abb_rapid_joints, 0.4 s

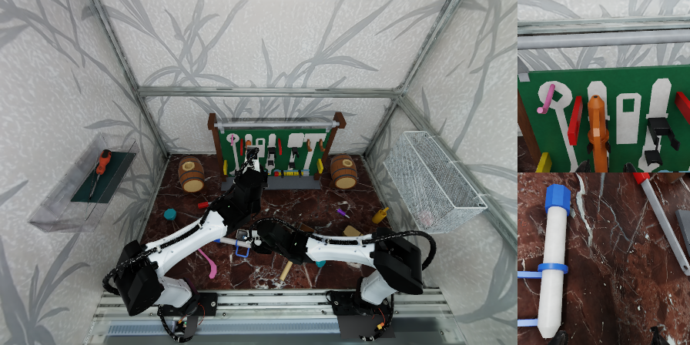R joints 65 94 52 1 14 -28, 219 76 106, 51 56 -65, 85 -21 49, 51. L joints -47 80 65 10 -48 -1, 373 83 354, 100 1 -7, 0 -100 -3, 19. Camera -116 67 883, 64 -1 -77, -1 -100 1
T_ROB_R: MoveAbsJ [64.6,93.7,52.0,0.5,13.6,-28.3], vmax, fine, tool0;
T_ROB_R: g_MoveTo 51.5;
T_ROB_L: MoveAbsJ [-46.5,80.4,65.4,10.5,-47.7,-1.5], vmax, fine, tool0;
T_ROB_L: g_MoveTo 19.4;

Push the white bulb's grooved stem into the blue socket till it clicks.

T_ROB_R: MoveAbsJ [66.5,102.0,59.8,-1.2,6.9,-19.5], vmax, fine, tool0;
T_ROB_R: g_MoveTo 49.6;
T_ROB_L: MoveAbsJ [-46.5,80.4,65.4,10.7,-47.7,-1.5], vmax, fine, tool0;
T_ROB_L: g_MoveTo 19.6;
